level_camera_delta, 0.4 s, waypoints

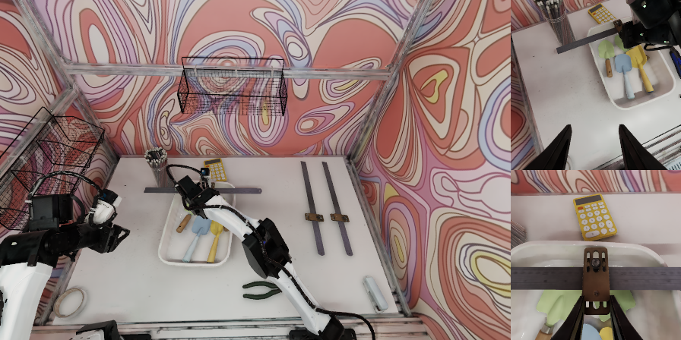R -160 823 554, 2 73 68, 100 -3 0, 31. L -371 654 325, 22 79 57, 93 -1 -36, 59. Camera 910, 2 76 64, 100 -3 0

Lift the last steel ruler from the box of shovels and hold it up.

R534444453507501502469 L500500500500500500501
